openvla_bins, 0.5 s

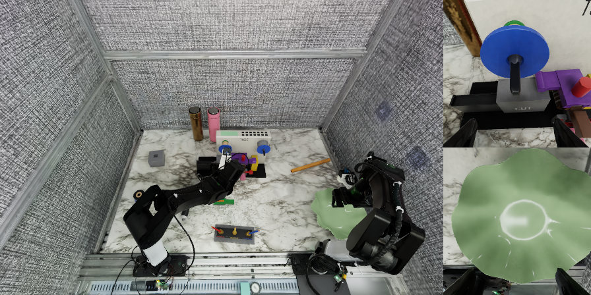R 492 230 775, -1 63 78, 100 1 0, 81. L 12 78 885, -1 -39 92, 100 7 4, 79. Camera 887, -1 -63 -78

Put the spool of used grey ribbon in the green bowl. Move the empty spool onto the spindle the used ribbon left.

132 137 136 124 128 128 226 129 123 125 129 129 126 220
